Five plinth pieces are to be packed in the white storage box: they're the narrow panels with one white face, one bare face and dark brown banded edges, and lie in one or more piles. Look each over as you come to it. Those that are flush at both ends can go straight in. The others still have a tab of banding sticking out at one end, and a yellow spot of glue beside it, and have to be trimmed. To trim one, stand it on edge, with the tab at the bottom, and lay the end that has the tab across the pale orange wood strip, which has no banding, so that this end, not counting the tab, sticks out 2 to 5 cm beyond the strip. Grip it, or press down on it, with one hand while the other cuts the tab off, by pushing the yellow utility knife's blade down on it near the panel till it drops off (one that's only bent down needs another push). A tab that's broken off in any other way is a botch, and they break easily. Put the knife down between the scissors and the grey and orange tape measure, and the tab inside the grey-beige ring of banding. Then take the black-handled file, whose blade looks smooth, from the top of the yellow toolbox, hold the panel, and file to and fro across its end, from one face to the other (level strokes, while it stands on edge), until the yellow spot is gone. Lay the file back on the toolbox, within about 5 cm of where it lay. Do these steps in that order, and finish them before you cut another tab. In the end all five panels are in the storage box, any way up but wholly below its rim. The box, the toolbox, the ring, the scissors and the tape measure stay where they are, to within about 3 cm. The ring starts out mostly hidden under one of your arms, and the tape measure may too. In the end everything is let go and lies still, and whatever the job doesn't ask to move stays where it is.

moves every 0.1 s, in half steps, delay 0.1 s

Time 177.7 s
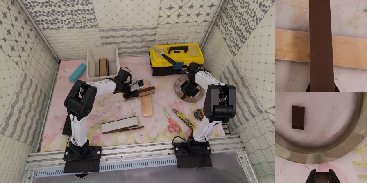C559 R587717375505599511572504431020 L504721377563577515523501403022

R559468576522452483490
R560474577522446483490
R561484572521446481490
R547498557521444481490 L500498500
R533508553521442481490 L500498500
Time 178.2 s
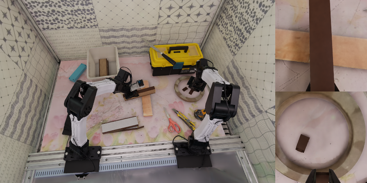C559 R598715385509597522588502453020 L504721377563577515523501403022

R514518545524442482490
R500530536521446484490
R495522529517458489490
R496512534519466492490
R494508535521472494490
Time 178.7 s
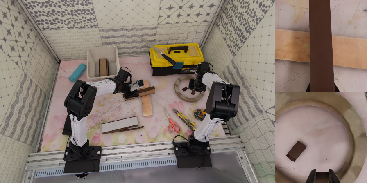C559 R600720388511594531598496479020 L504721377563577515523501403022

R492514526516476495490
R494508522513482497490
R494506522514486499490
R493510521513490500490
R495516516510492500490
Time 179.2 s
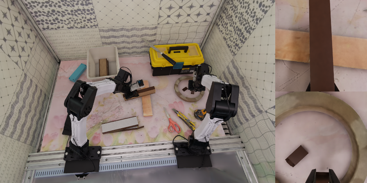C559 R600722389510593536599494488020 L504721377563577515523501403022

R495512516508494501490
R495508516508494501490
R495504514510496503490
R494502512508496504490
R494502512507496502490
